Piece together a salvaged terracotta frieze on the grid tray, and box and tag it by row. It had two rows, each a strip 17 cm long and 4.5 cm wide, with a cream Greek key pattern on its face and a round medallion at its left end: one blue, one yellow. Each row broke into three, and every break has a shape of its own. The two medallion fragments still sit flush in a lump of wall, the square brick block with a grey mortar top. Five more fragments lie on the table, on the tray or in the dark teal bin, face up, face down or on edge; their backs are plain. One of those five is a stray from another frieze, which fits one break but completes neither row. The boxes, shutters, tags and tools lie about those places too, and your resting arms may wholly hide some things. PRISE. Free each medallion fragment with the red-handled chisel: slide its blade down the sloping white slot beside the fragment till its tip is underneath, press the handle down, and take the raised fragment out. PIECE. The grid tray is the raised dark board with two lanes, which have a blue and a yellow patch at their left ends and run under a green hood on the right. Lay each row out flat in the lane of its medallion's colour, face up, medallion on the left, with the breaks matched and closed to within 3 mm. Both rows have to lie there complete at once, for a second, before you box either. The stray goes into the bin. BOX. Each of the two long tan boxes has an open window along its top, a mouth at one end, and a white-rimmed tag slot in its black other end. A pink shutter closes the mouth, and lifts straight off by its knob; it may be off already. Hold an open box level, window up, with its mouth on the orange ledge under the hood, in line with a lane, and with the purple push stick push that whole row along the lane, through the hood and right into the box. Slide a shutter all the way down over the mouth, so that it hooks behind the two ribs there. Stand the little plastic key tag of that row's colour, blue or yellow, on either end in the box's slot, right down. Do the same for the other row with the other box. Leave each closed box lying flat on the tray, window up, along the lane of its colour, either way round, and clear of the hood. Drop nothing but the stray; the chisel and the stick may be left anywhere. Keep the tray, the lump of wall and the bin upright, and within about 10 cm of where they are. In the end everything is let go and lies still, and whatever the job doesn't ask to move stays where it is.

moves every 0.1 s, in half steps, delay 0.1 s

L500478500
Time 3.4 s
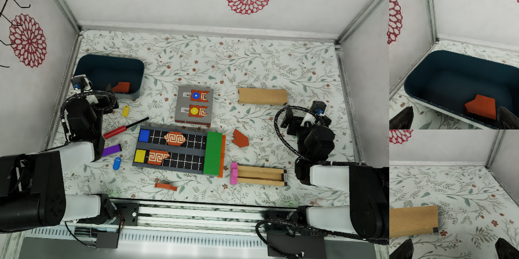C570 R600683332520530593598493481093 L421677348481531593598496521093

L500456500
L500432502
L498410506506500500500
L514424499500510504500
L529448486491520509500
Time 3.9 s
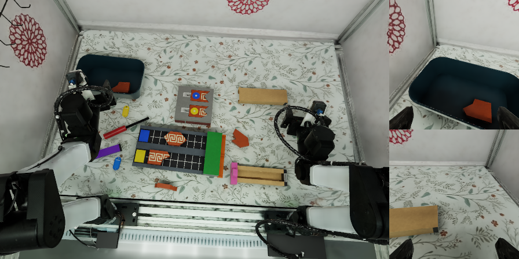C570 R600683332520530593598493481093 L421667348482530594598496520093

L547480477483532515500
L556496472479540519500
L564506472479546521494
L568506470481550523494
L570502469483552523494
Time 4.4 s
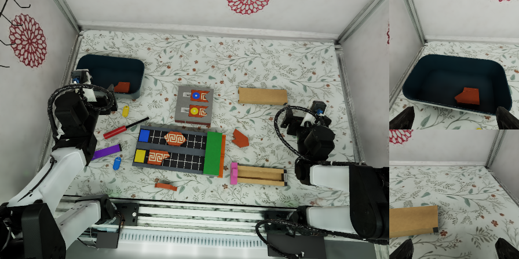C570 R600683332520530593598493481093 L429668342497541591600506500087

L570500469483552523500
L570498469485552523500
L570496469485552523500
L570498467485552523495
L570498467485552521495
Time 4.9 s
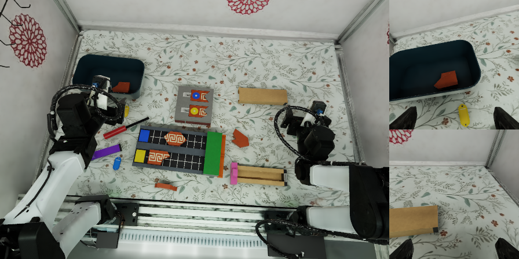C570 R600683332520530593598493481093 L441671336518553583594515470083

L568498466485552521495
L566500464485552521500
L566500462485552521500
L566502460483552521500
L565506458483552519495
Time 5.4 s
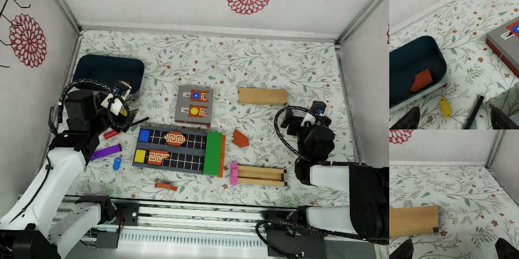C570 R600683332520530593598493481093 L451672330532564570581521445078

L563512458481550519495
L561516456479550519495
L561514456479550519500
L559510456481550519500
L559510454481550519500
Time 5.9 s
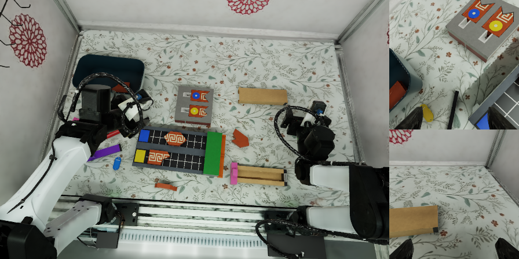C570 R600683332520530593598493481093 L464675323542577549555521419071

L559512452479550519495
L557512452479548519495
L553512452479546517500
L549512453479544517500
L543510455479542517500
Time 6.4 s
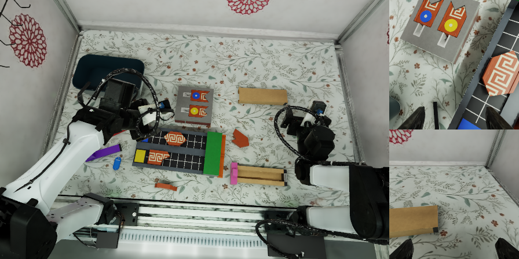C570 R600683332520530593598493481093 L475678317544586527527516405067

L541510457481540517500
L537508457483538517500
L533508458483536515500
L528508462483532515500
L520508467485526515500
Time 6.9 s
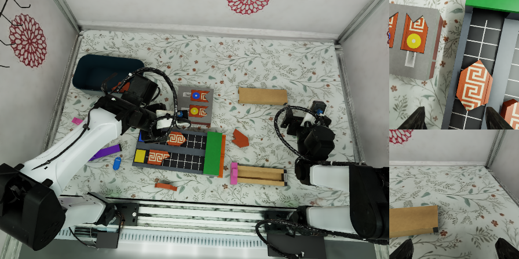C570 R600683332520530593598493481093 L484680311540591509503509400067

L512506471487520511500
L506506474489516511500
L505506478491516509500
L509508479491516509500
L505506482493512509500
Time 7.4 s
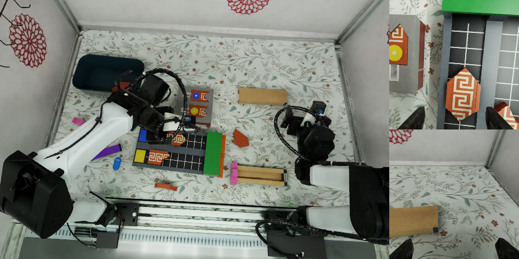C570 R600683332520530593598493481093 L488682309537593501493504400067

L505506482493510509500
L503506482492510507500
L503506484492510507500
L499504486492508507500
L499500488494506504500
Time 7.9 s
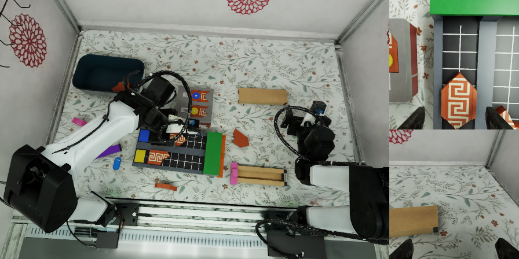C570 R600683332520530593598493481093 L489683307535594498489502401067

L497498488494506504500
L497498488494504504500
L497498488494504504500
L497498490496504504500
L495500492
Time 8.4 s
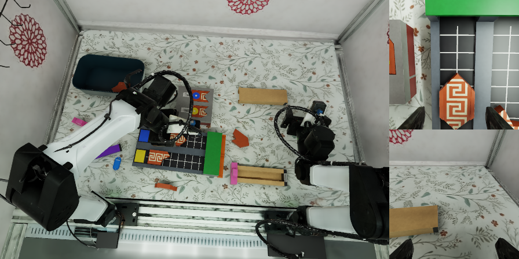C570 R600683332520530593598493481093 L489683307534594496487500401067

L496502496
hold
hold
hold
hold
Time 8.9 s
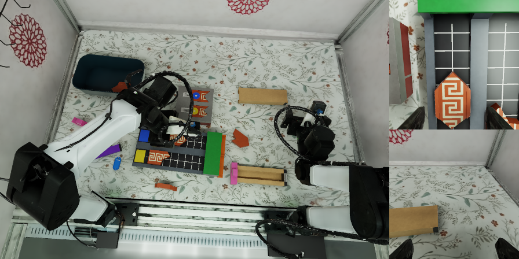C570 R600683332520530593598493481093 L489683306532595495486499401067

hold
L504502504
L506506504
L506516504
L506524504
L504530504
L502538500
L500534496
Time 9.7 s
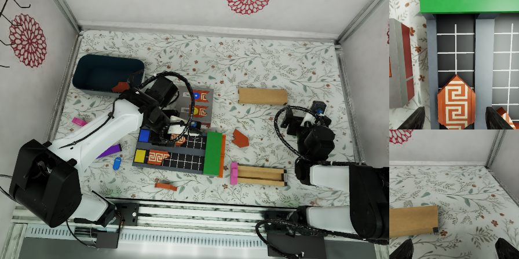C570 R600683332520530593598493481093 L489686307532594495486500401067

L500524498
L500514498
L500510498
L498512496
L498512494
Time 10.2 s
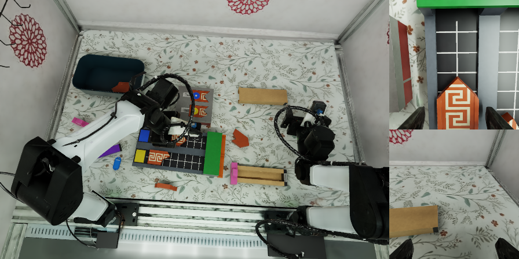C570 R600683332520530593598493481093 L490688307533594496486500401067

L496510496498498498481
L496506498498498498481
L498502502500498498472
L500500500500498498482
L500500500500498498485
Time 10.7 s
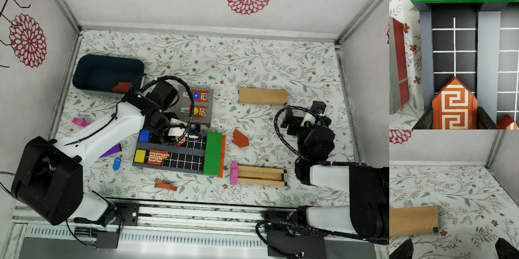C570 R600683332520530593598493481093 L489689307532595495486500401046

L498500500500498498485
L498500500500498498485
hold
L500488498
L498476500
L498464498
L498452498
L485438513500492498490
L472428526502484498490
L451436543502474498490
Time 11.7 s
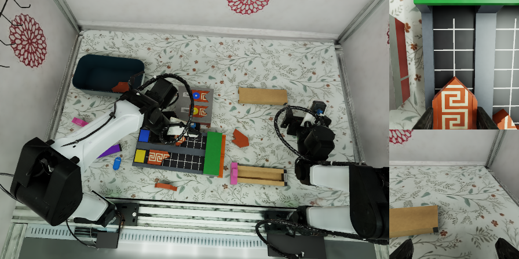C570 R600683332520530593598493481093 L487685308532595495489499401046

L439448550502468498490
L441460546500468498490
L439466548500466498490
L439466554502466498490
L443470552502468498490
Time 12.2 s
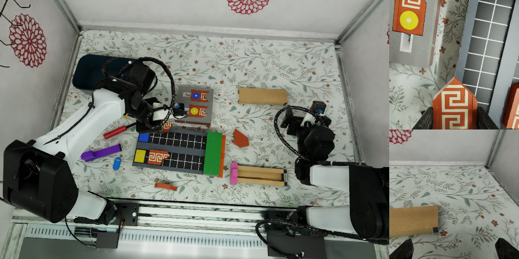C570 R600683332520530593598493481093 L475681318533594502510499401046

L441476554502466500490
L439484556500466500490
L445490552498468500490
L439490556500466500490
L440490558500466502490
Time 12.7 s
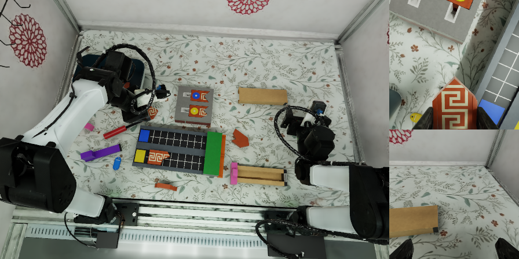C570 R600683332520530593598493481093 L463680327532594509531498405046

L447486554502470502490
L444488560502468502490
L440488562504466500490
L449488553504472500490
L444488558504468502490
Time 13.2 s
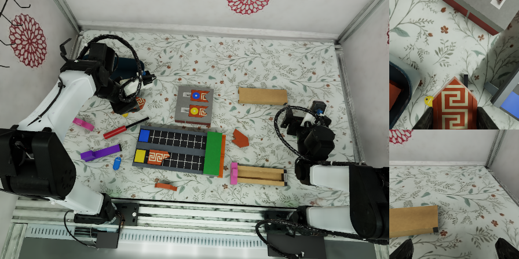C570 R600683332520530593598493481093 L452681336530594515549498413046

L442486562504466502490
L453486553504474502490
L445486556504470502490
L443488556504470502490
L436486564504466502490
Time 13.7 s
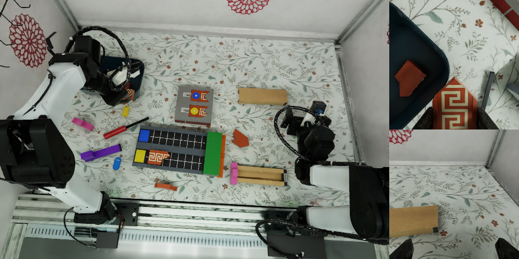C570 R600683332520530593598493481093 L443681345527594519563498423046

L430488567504462502490
L432488565504464502490
L436488560504464502490
L438488558504466502490
L439488556504466502490
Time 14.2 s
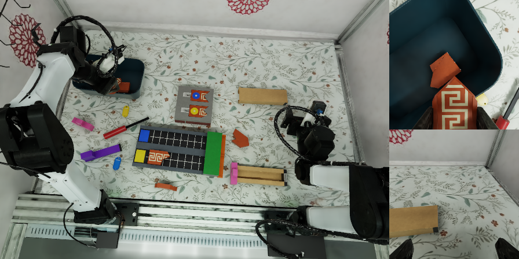C570 R600683332520530593598493481093 L431682355522594525578498438046

L443490554504468502490
L445494550502470502490
L447494546502472502490
L449496543502474502490
L452494537502474502490
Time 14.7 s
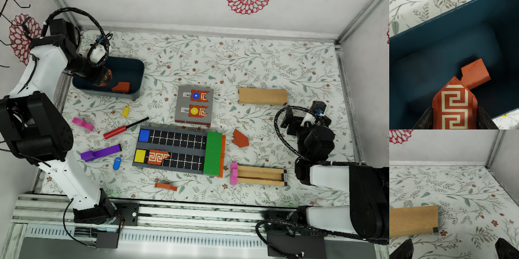C570 R600683332520530593598493481093 L422683364517594529587499452046

L454494535502476502490
L458494533502478502490
L462492531502480502490
L469492522500484502490
L473490518500486502490
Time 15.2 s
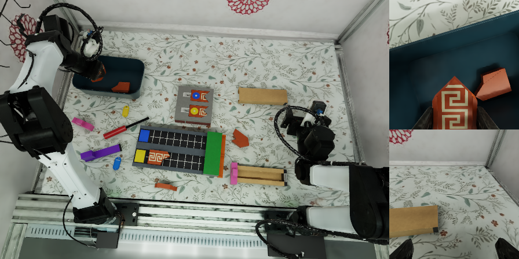C570 R600683332520530593598493481093 L416684369514594531592499462046

L475490516500486502490
L473492518500486502490
L477492514500488502490
L477492514500490502490
L477492514500490502490
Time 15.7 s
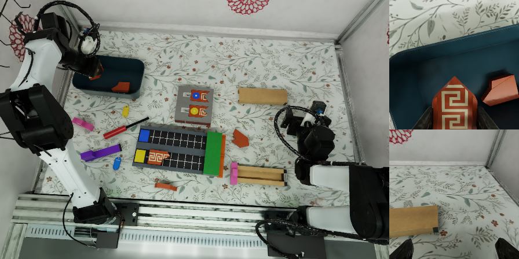C570 R600683332520530593598493481093 L414685371512594531594499466046

L477490516502490502490
L479490511502492502490
L482490507500494504490
L486488507502494504490
L488488507502494504490
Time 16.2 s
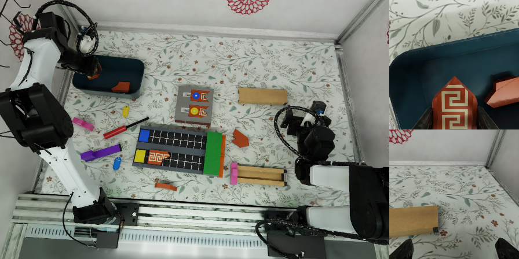C570 R600683332520530593598493481093 L412685372511594531595499469046

L488490507
L490488507
L490490507
L492490507
L494496502
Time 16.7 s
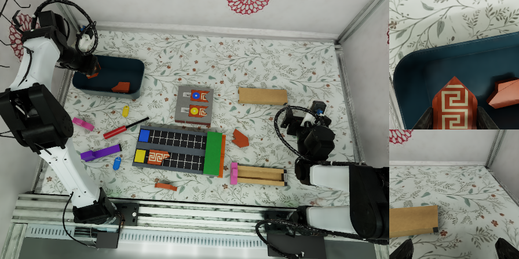C570 R600683332520530593598493481093 L411684373510594532595501470046

hold
hold
hold
hold
hold
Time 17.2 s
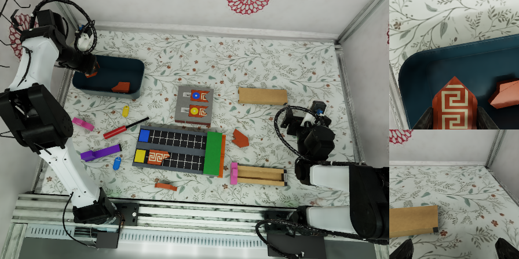C570 R600683332520530593598493481093 L411683373509594532596501471045

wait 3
L502516500
L502532500
L502546500
L502554500
L500550504
L499546508
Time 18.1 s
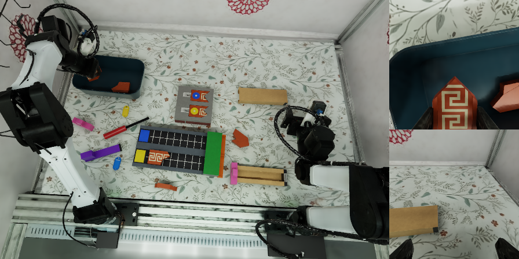C570 R600683332520530593598493481093 L411690372510595531596500471045

L499540508
L499538508504500500490
L500528506
L500526504
L500524502
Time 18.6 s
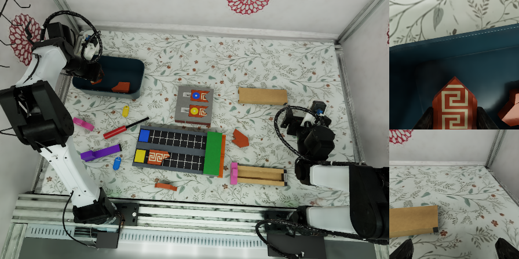C570 R600683332520530593598493481093 L411695373509594532596500471045

L500524500
L500526500
L500528500
L502528500
L502524500
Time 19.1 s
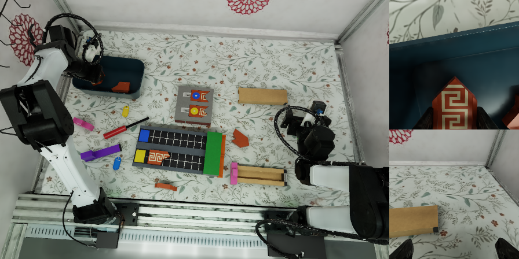C570 R600683332520530593598493481093 L411698373509594532596500471045

L502516500
L502512500500502498514
L502510498500502498511
L502510498500502498509
L502508500
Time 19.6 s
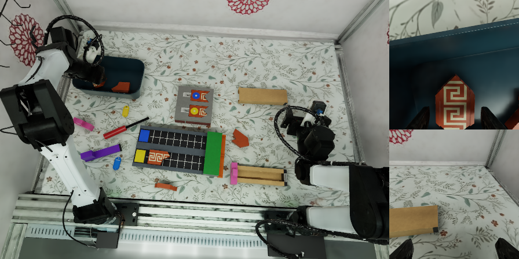C570 R600683332520530593598493481093 L410699373509594532596500471056

L504508500
L504508498
L504508498
L504506498
hold
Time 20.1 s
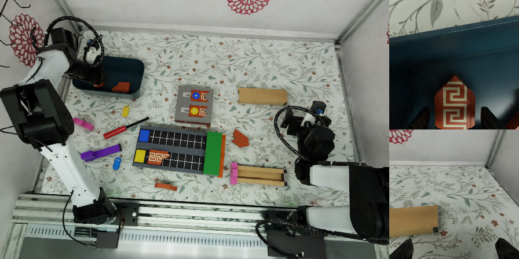C570 R600683332520530593598493481093 L411700373510594532596499471056

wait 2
L500488498
L500476498
L500464498
L500454498
L511432489500492500500
L523416478498486498500
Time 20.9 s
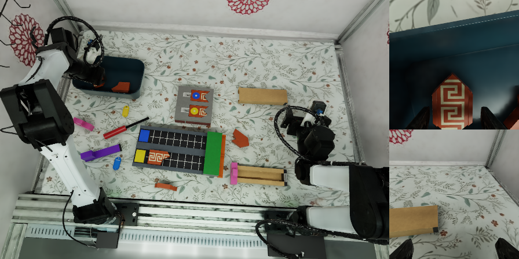C570 R600683332520530593598493481093 L411699372511595530596498471056

L535406458496474496500
L545394445496464496500
L543406445496466496500
L544420441492462497500
L540434433488456495500
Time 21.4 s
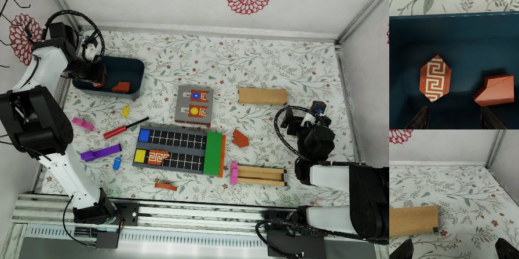C570 R600683332520530593598493481093 L418687365511595529599493485056

L534446436488460497500
L540446431488456497500
L543448427490454497500
L532456438492460499500
L536460434490458497500
